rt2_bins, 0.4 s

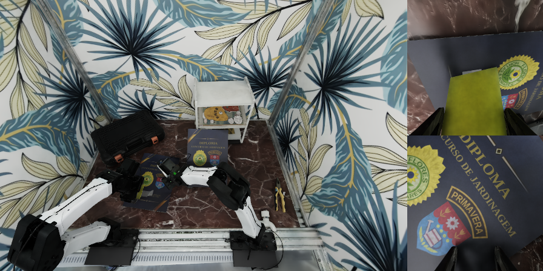R 279 103 20, 32 40 -86, 75 -66 -2, 46. L 192 235 69, 20 -8 -98, 96 -17 22, 69. Camera -116 -67 895, 63 -1 -78, 2 -100 3

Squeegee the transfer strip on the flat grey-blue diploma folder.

0 128 128 128 128 129 127 133 126 109 127 133 132 104 107
